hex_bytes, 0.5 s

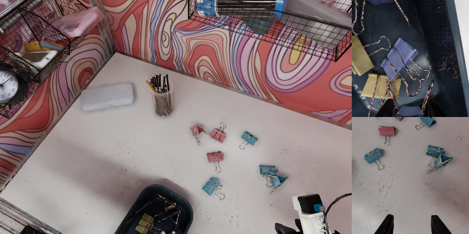R 260 570 56, -12 78 61, 98 1 19, 43. L -74 664 -13, 10 99 11, 65 2 -76, 38. Camera 722, 0 85 53, 100 0 0

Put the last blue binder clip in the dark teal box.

8008008008008008008A87EB803851800800800D71
